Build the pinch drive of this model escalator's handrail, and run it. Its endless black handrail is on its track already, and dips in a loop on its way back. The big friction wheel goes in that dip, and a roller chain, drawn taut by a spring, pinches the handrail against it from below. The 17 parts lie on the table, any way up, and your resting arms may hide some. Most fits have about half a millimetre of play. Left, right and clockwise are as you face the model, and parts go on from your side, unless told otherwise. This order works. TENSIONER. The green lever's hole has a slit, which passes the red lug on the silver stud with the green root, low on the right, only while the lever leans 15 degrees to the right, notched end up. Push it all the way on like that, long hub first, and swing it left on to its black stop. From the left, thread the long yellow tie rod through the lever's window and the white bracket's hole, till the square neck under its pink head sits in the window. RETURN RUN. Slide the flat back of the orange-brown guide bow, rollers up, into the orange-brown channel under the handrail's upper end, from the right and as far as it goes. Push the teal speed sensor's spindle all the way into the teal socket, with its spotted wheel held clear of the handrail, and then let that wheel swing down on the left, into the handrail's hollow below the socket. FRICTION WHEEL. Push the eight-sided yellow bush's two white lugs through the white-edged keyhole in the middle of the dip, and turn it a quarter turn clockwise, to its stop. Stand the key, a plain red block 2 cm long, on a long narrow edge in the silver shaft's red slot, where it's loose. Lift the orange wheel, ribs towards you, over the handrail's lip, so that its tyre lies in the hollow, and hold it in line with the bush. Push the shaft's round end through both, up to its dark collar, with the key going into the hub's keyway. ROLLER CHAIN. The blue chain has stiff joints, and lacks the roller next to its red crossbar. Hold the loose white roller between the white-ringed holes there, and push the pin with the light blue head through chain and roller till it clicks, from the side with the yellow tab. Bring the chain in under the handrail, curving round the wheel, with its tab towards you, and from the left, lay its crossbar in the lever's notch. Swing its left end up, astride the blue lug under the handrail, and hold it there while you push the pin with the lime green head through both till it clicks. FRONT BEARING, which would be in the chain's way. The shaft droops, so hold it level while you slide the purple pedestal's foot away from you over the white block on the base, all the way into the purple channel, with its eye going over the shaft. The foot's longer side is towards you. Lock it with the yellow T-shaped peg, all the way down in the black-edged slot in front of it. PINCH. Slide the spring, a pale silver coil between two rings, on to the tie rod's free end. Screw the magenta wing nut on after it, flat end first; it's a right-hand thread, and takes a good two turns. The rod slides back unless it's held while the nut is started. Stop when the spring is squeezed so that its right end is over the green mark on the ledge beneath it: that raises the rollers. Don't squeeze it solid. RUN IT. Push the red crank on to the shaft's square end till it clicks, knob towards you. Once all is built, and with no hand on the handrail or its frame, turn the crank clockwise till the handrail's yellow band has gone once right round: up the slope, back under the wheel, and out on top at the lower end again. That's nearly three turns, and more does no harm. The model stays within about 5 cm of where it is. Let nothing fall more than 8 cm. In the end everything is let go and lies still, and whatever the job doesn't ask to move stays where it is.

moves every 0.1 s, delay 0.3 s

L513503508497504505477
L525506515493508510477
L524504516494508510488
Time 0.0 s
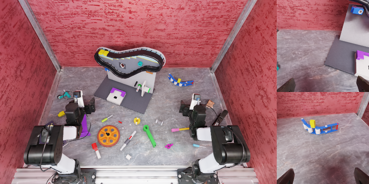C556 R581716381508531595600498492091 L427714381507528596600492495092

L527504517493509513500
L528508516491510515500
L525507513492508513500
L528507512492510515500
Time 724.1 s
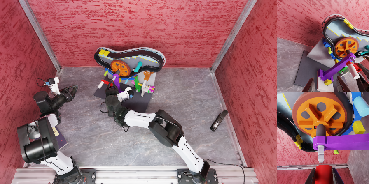C556 R466693394490501600501600499023 L417691386552506585568437463035

R500497501
R501498501
R501498501
R501498501
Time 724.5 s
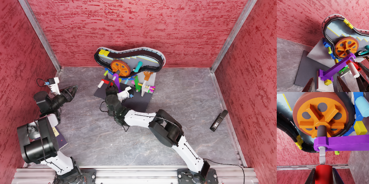C556 R466692395490500600501600500023 L417691386552506585568437463035

R501498501
hold
hold
R500500501
hold
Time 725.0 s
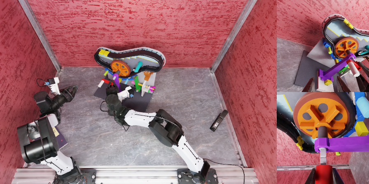C556 R467692395490500599500600500023 L417691386552506585568437463035

R501501501
R501500502
hold
hold
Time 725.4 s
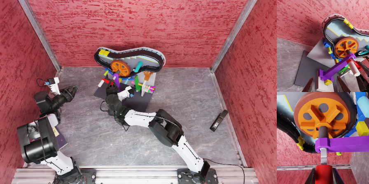C556 R467692396490499599499600501024 L417691386552506585568437463035

hold
R500500501
hold
hold
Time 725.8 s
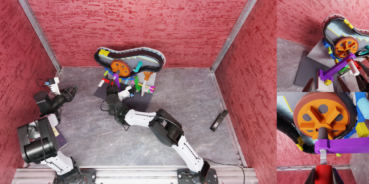C556 R467692396490499599499600501024 L417691386552506585568437463035

R500499502
R500499501
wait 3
R500501501
hold
R501501501
R501501501
R501501502
R501501502
R501501502
hold
hold
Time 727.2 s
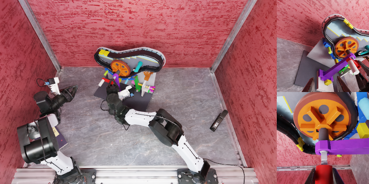C556 R467692397490499599499600501024 L417691386552506585568437463035

R500500501
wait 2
R501500502
R501500502
R503500504
R505500505500501500490
R504500504
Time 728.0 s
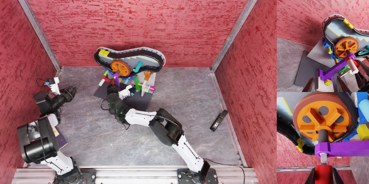C556 R468692398490499599499600501024 L417691386552506585568437463035

R505501505500502500490
R507500506
R508501507500503499490
R507501506
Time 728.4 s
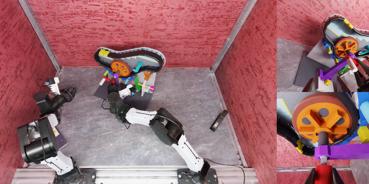C556 R468692399490499599499600501024 L417691386552506585568437463035

R509501508500503499490
R511501510499503499490
R512501511499504499490
R513501513500504499490
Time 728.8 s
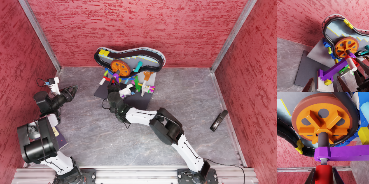C556 R468692399490499599499600501024 L417691386552506585568437463035

R515501515500503500490
R515501516500503500490
R514501514500503500490
R512501512500504500490
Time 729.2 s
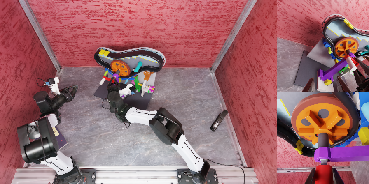C556 R468692400490499599499600500024 L417691386552506585568437463035

R512501510500504500490
R513501511500504500490
R513501512500504499490
R513501512500504499490
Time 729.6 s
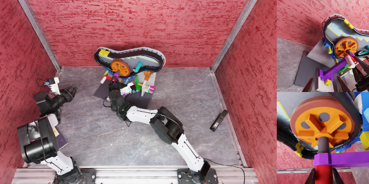C556 R469692402489499599499600501024 L417691386552506585568437463035

R513501512500504499490
R513501511500504499490
R514501511500504499490
R514501511500504499490
R514501511500504499490
R514501511500504499490
R514501511500504499490
R513501511500504499490
R513501511500504499490
R506501505500502500490
R499501499500500500490
R500501500500500500519
R501501500500500500519
R501501501500500500516
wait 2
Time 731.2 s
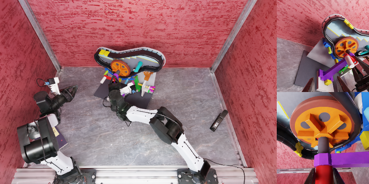C556 R469692402490499599499600501033 L417691386552506585568437463035

hold
R495500498
R490500496
R482500495500501500500
R478500494
R480502492
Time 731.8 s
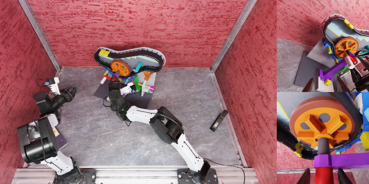C556 R469692402490499599499600501041 L417691386552506585568437463035

R482504490498502498500
R485505492498503498500
R487504495498504498500
R490505495498503498500
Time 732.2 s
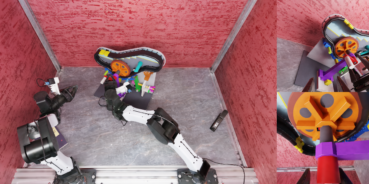C556 R463691402489498599497600502041 L417691386552506585568437463035

R491505494498503497500
R492505494499503498500
R491504494499503498500
R492504494499502498500
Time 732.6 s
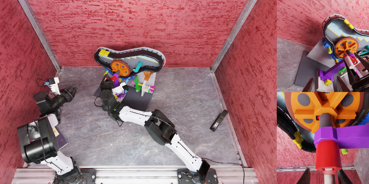C556 R459690402491498600497600502041 L417691386552506585568437463035

R492504494498502497500
R493504494499502497500
R495503494499502498500
R496505494
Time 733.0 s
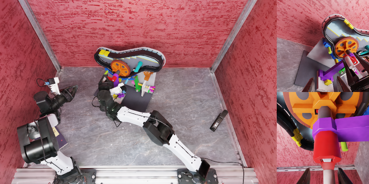C556 R456691401492498600497600502041 L417691386552506585568437463035

R498505495499501497500
R498504495
R498503495
R498503495
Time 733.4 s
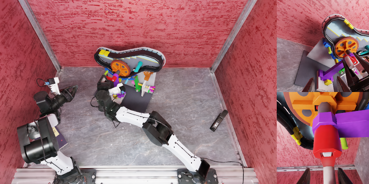C556 R455691401493498600497600501041 L417691386552506585568437463035

R498503496
R499503497
R500502499
R501502500
R501502501
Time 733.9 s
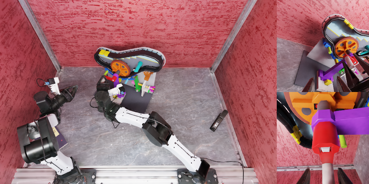C556 R455691400493499600497600501041 L417691386552506585568437463035

hold
R500501500499500500495
R500501501499500500495
R501501500500500500494
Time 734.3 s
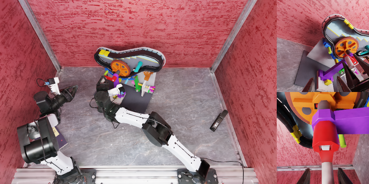C556 R455691399493499600499600501041 L417691386552506585568437463035

R501499500500500501494
R500499500500500501494
R500499500500500501494
R500499500500500501494
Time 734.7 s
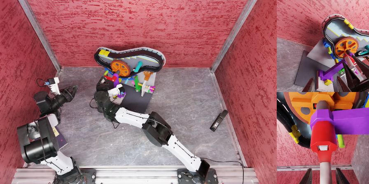C556 R455692399493500600500600500035 L417691386552506585568437463035

R500499500500500501494
R500499500500500501494
R500499500500500501494
R500499500500500501494
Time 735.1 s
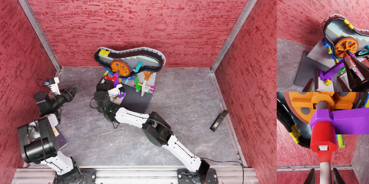C556 R455692399493500600500600500025 L417691386552506585568437463035

R500499500500500501494
R500499500500500500494
R500499500500500500494
R501499500500500500495
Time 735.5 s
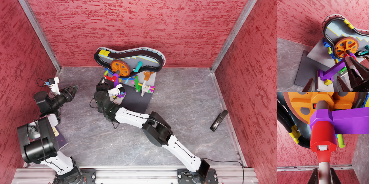C556 R455692399493500600499600500017 L417691386552506585568437463035

R501499500500500500495
R500499500500500500507
hold
hold
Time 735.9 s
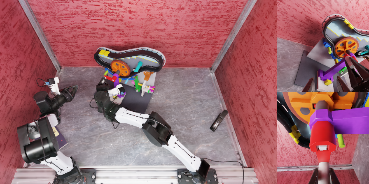C556 R455692399493500600499600500015 L417691386552506585568437463035

hold
R500495500501500501500
R500491500502500502500
R500487499502500503500
R500483499503499504500
R500479499504499505500
R500477498504499505500
R500474498504499506500
R500471498504499506500
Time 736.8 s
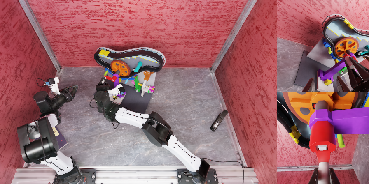C556 R455692399493500600499600500015 L417691386552506585568437463035

R500468497505499507500
R500464497506499508500
R500460497506498509500
R500459496506498509500
R500460497506498508500
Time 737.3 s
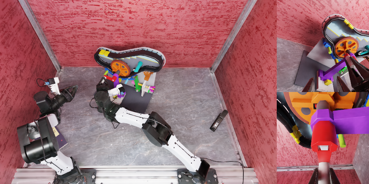C556 R455691399493499600498600501015 L417691386552506585568437463035

R500461497506499508500
R502460497505499508500
R503459498505499508500
R505458499505500507500
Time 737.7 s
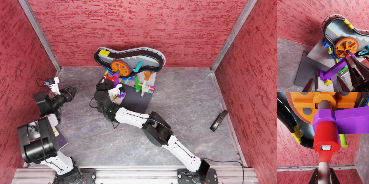C556 R455690399493498600497600502015 L417691386552506585568437463035

R507456500505500507500
R508452500505501508500
R509449499505501508500
R509449498505500508500
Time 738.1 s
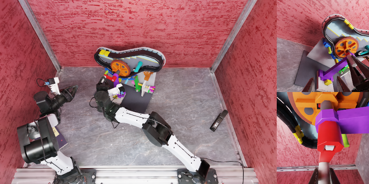C556 R455690399493498600496600502015 L417691386552506585568437463035

R510447498505500508500
R512447497505500508500
R512449498506500508500
R514448498506501508500
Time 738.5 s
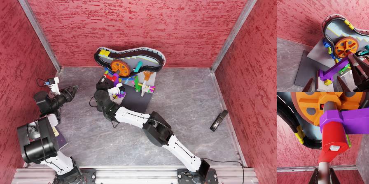C556 R455688399494498600496600502015 L417691386552506585568437463035

R517446498506502509500
R520446497506502508500
R522445497506503508500
R525446498506504508500
